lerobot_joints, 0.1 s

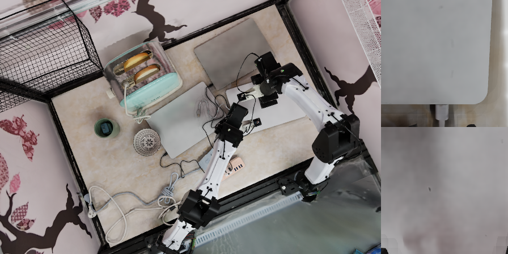R joints 3 122 94 -63 0 -81, 403 -281 43, -1 1 -100, 100 -9 -1, 92. L joints -49 138 117 -56 15 44, 302 -121 32, -6 -32 -94, -99 10 3, 34. Camera 327 70 959, 7 -3 -100, -39 -92 0
{"right_j1.pos": 3.1, "right_j2.pos": 122.4, "right_j3.pos": 94.4, "right_j4.pos": -62.6, "right_j5.pos": 0.0, "right_j6.pos": -81.5, "right_grip.pos": 97, "left_j1.pos": -48.9, "left_j2.pos": 138.5, "left_j3.pos": 117.4, "left_j4.pos": -55.8, "left_j5.pos": 15.4, "left_j6.pos": 43.8, "left_grip.pos": 36}

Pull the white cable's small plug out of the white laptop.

{"right_j1.pos": 2.8, "right_j2.pos": 124.3, "right_j3.pos": 93.4, "right_j4.pos": -59.4, "right_j5.pos": -0.1, "right_j6.pos": -81.8, "right_grip.pos": 97, "left_j1.pos": -49.5, "left_j2.pos": 140.9, "left_j3.pos": 115.6, "left_j4.pos": -51.5, "left_j5.pos": 14.7, "left_j6.pos": 43.0, "left_grip.pos": 36}
